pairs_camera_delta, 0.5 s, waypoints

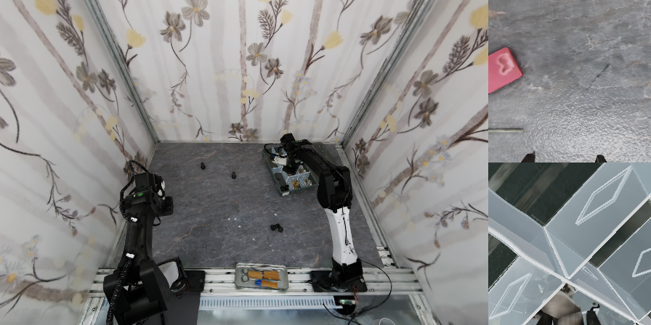R 249 39 1048, 16 41 90, 46 -84 30, 20. L -321 188 806, -7 30 95, 98 -13 12, 40. Camera 884, 2 -63 -77

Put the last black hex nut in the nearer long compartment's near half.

R: position x=+1 y=+2 z=+0 rotation rx=-0.5 ry=+0.0 rz=+0.0 grip=+7 | L: position x=+0 y=+0 z=+0 grip=+1
